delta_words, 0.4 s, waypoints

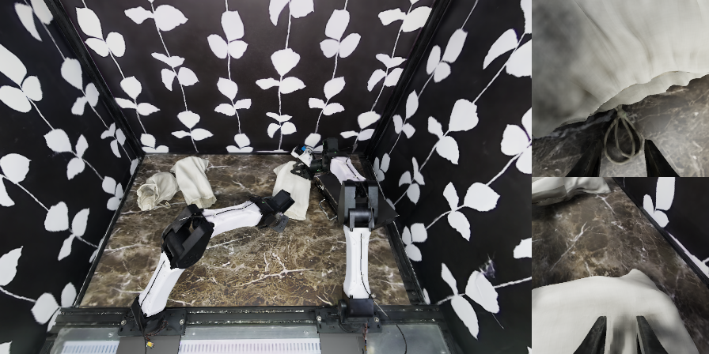R 132 780 683, -77 55 32, 38 0 92, 25. L 52 850 462, 22 90 37, 86 0 -51, 40. Camera 877, 1 77 63, 100 -1 0

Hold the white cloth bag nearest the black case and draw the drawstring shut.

R down 8 near 3 tipnear 1 cw 1 tipright 1 close 1 L down 13 away 5 ccw 6 open 1
